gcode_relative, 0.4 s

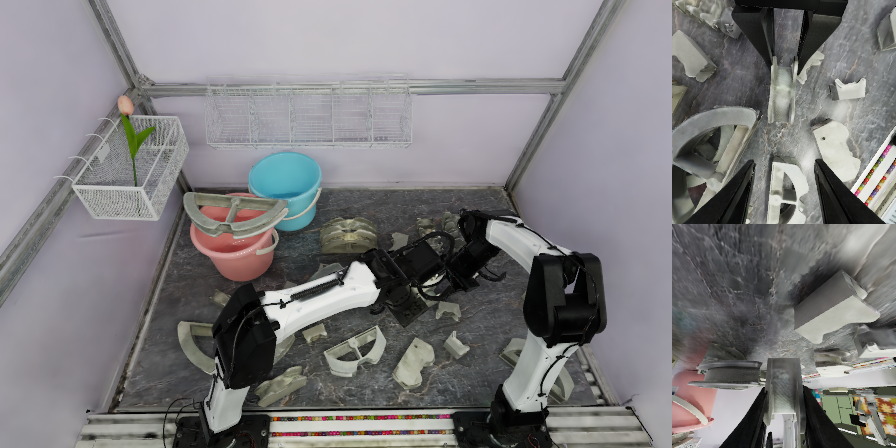R 292 -202 87, -22 51 -83, -89 -45 -4, 31. L 231 -105 144, 24 -32 -91, -85 -53 -4, 57. Camera -122 62 864, 64 -1 -77, -1 -100 0

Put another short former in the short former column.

T1 G91 G1 X18.8 Y-53.9 Z12.0 A-1.9 B0.6 C-8.5 S0.3
T2 G91 G1 X-24.7 Y-9.1 Z-5.2 A4.9 B6.0 C6.9 S70.4
